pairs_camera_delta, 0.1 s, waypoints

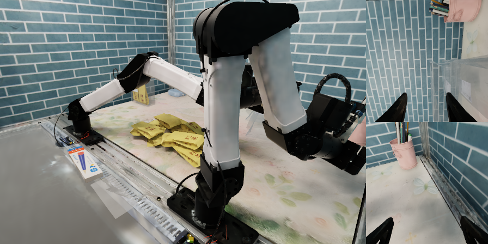R 412 71 560, 80 16 58, 48 42 -77, 92. L 297 -97 694, 84 -20 51, -3 92 40, 55. Camera 377, 0 -92 -39

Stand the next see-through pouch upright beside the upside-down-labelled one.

R: position x=+0 y=+0 z=+0 rotation rx=-0.6 ry=-0.5 rz=-0.1 | L: position x=+2 y=+20 z=+6 rotation rx=+0.1 ry=-0.7 rz=+0.9 grip=-1
